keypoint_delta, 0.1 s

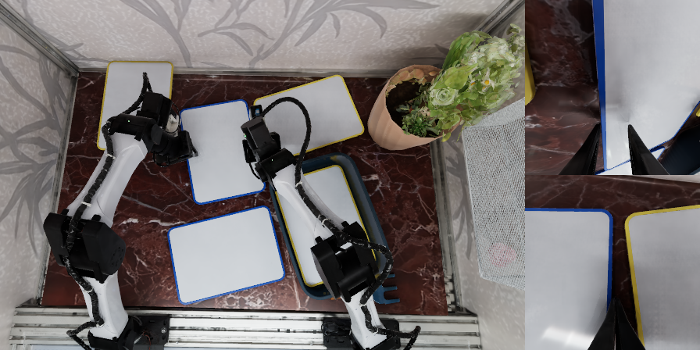R -12 814 273, -17 82 54, 97 5 22, 0. L -211 797 224, 29 96 3, 93 -29 23, 32. Camera 828, 0 98 20, 100 0 0

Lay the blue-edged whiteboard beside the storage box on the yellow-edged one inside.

R487512490487505485487507487 L505439492551456523571480533
